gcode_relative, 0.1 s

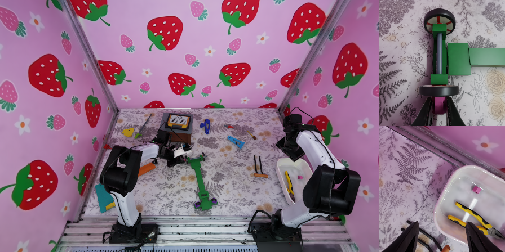R 313 -423 143, 16 -37 -92, -88 -47 3, 63. L 340 102 31, 11 -63 -76, -98 -18 0, 17. Camera -122 61 885, 64 0 -77, -1 -100 -1

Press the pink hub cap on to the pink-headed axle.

T1 G91 G1 X-6.5 Y-7.4 Z4.3 A-1.5 B-0.6 C-3.6 S64.2
T2 G91 G1 X0.0 Y0.0 Z0.0 A0.0 B0.0 C0.0 S3.9
